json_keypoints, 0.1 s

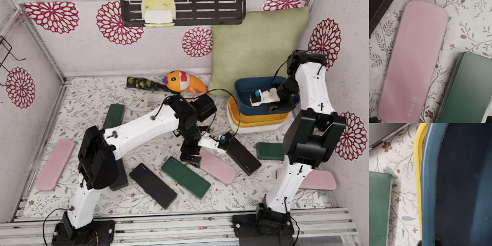R 373 -378 179, 11 15 -98, 99 5 12, 5. L 219 -102 135, -14 -32 -94, -93 36 2, 92. Camera -139 -30 838, 57 -2 -82, -4 -100 0
{"right": {"points": [360.1, -396.2, 296.7, 360.5, -378.8, 177.3, 385.4, -377.4, 180.3]}, "left": {"points": [235.8, -64.2, 248.0, 166.9, -82.0, 136.4, 270.8, -122.5, 134.5]}}

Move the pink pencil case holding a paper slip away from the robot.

{"right": {"points": [359.9, -395.7, 294.2, 362.0, -378.6, 175.0, 381.8, -377.2, 177.2]}, "left": {"points": [239.2, -114.8, 231.6, 165.8, -116.0, 121.2, 252.9, -187.8, 121.8]}}
